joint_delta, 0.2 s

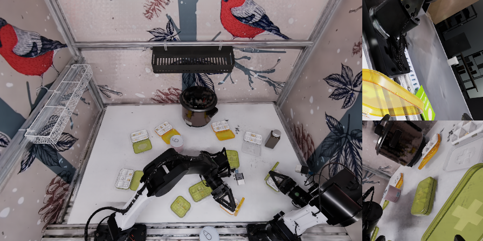R joints -60 90 25 -45 -80 -53, 214 -345 87, 82 55 -16, 19 -53 -83, 58. L joints -58 133 88 -43 82 27, 84 -142 81, -83 -54 -16, -38 34 86, 59. Camera -133 59 872, 65 0 -76, 0 -100 -1

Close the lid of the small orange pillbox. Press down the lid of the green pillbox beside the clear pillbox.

R519425494561560651502 L496424397711418301501
